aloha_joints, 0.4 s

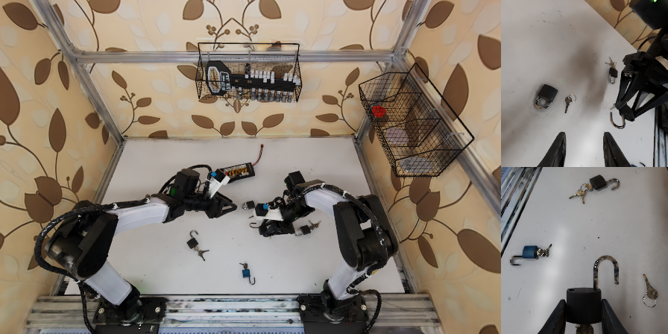R joints 17 96 53 -44 -45 -79, 229 -109 78, -17 70 -70, 98 16 -8, 31. L joints -30 94 48 6 39 -4, 299 8 124, 19 -84 -50, -77 -45 46, 32. Camera -156 -61 892, 63 0 -78, -1 -100 -1
[-0.530, 1.643, 0.832, 0.097, 0.682, -0.067, 0.34, 0.291, 1.672, 0.925, -0.772, -0.788, -1.374, 0.33]

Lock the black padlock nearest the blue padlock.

[-0.604, 1.529, 0.629, 0.293, 0.647, 0.873, 0.34, 0.294, 1.652, 0.935, -0.742, -0.853, -1.400, 0.00]
